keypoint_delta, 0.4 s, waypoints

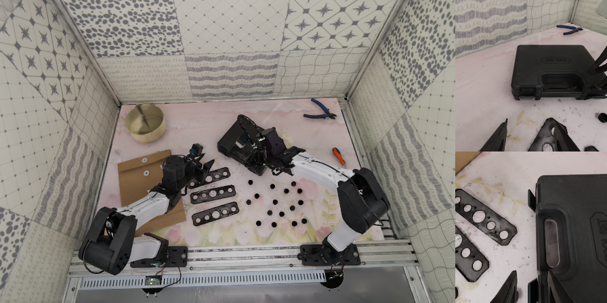R 59 867 474, -53 76 38, 59 1 80, 32. L -100 845 466, 56 36 75, 80 -1 -60, 48. Camera 977, -2 86 51, 100 2 0

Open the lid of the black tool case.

R453532556505507492509506500 L500500500504500496497500502
